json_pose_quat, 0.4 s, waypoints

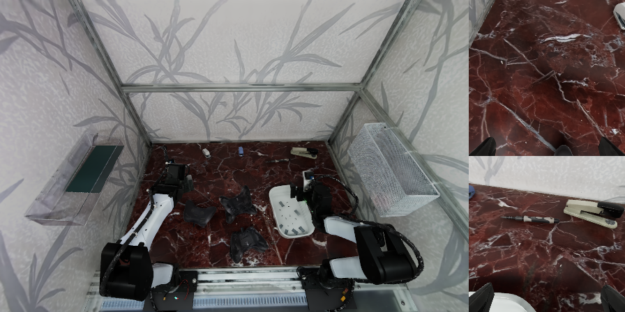R 381 -270 110, 92 7 -38, 11 -99 8, 93. L 359 310 151, 60 23 -77, 30 -95 -6, 87. Camera -82 64 912, 62 -2 -79, -2 -100 0
{"right": {"position": [0.381, -0.270, 0.110], "rotation": [0.004, 0.826, 0.070, 0.559], "gripper": 0.093}, "left": {"position": [0.359, 0.310, 0.151], "rotation": [0.078, -0.930, -0.134, -0.332], "gripper": 0.087}}

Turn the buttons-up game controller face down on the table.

{"left": {"position": [0.324, 0.282, 0.136], "rotation": [0.039, -0.980, -0.141, -0.138], "gripper": 0.082}}
